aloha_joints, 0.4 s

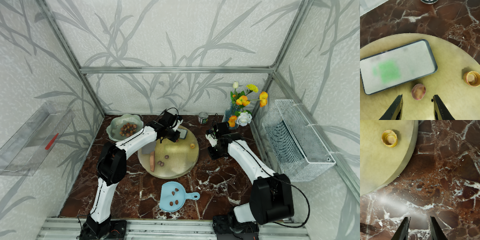R joints 9 83 62 -51 -4 -10, 305 -242 135, 30 12 -95, 35 -94 -1, 31. L joints -36 128 109 -36 -1 1, 454 -39 117, 45 -34 -83, -61 -79 0, 40. Camera -112 -62 888, 67 -1 -75, -3 -100 -2
[-0.630, 2.228, 1.906, -0.636, -0.012, 0.010, 0.42, 0.165, 1.441, 1.089, -0.898, -0.064, -0.180, 0.32]

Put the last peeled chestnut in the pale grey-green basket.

[-0.632, 2.239, 1.864, -0.587, -0.020, -0.007, 0.41, 0.165, 1.441, 1.089, -0.898, -0.064, -0.180, 0.31]
